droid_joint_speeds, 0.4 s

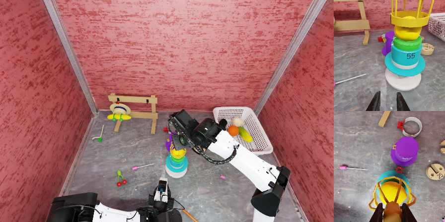R joints 49 108 117 -70 12 24, 323 11 263, 48 21 -86, 38 -92 -1, 20. L joints -83 79 23 13 -71 -41, 186 75 130, 97 -13 -22, -14 -99 -1, 17. Camera -97 72 888, 69 0 -72, 1 -100 2

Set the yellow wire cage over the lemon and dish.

[0.02, -0.04, -0.12, 0.07, 0.04, 0.03, 0.92, 0.00, 0.00, 0.00, 0.00, 0.00, 0.00, 0.82]
